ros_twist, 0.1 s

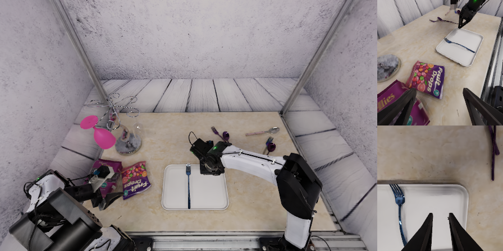R 302 -39 73, 29 -5 -96, 0 -100 6, 29. L 198 355 151, 46 -68 -57, -82 -57 1, 83. Camera -60 63 800, 66 0 -75, 0 -100 -1

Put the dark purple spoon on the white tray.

right_twist: {linear: {x: 0.068, y: -0.131, z: 0.005}, angular: {x: 0.04, y: 0.04, z: 0.07}}
right_gripper: {position: 0.029}
left_twist: {linear: {x: 0.000, y: 0.000, z: 0.000}, angular: {x: 0.00, y: 0.00, z: 0.00}}
left_gripper: {position: 0.084}
